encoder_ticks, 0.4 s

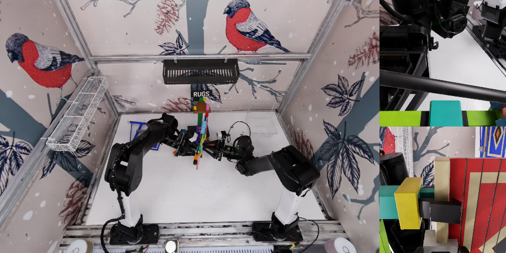R joints 25 107 39 65 -48 89, 340 -12 173, 30 96 -1, -1 -1 -100, 25. L joints -20 109 84 -57 72 81, 297 27 199, -28 -90 -33, -96 29 1, 26. Camera -126 65 876, 65 -1 -76, -2 -100 -1
2327,3263,2497,2785,1502,3056,25,1825,3290,3005,1399,2863,2968,26

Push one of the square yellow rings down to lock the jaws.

2327,3263,2497,2785,1503,3056,0,1824,3298,2986,1411,2829,2962,0
